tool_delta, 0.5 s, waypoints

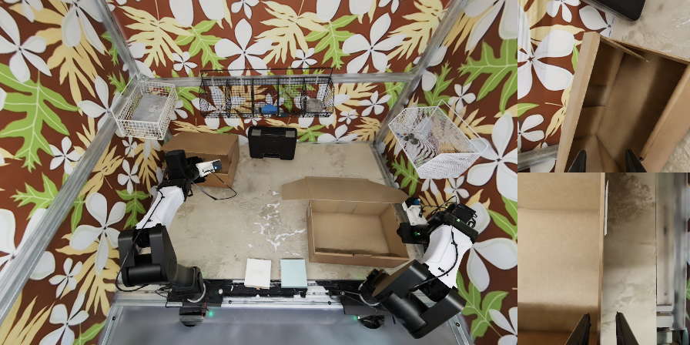R 491 754 276, 2 92 38, 100 -1 -5, 23. L -252 675 550, 20 52 83, 23 80 -56, 33. Camera 878, -3 80 59, 100 4 0

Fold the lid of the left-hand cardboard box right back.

R496501451496502513501 L471470509511520532501
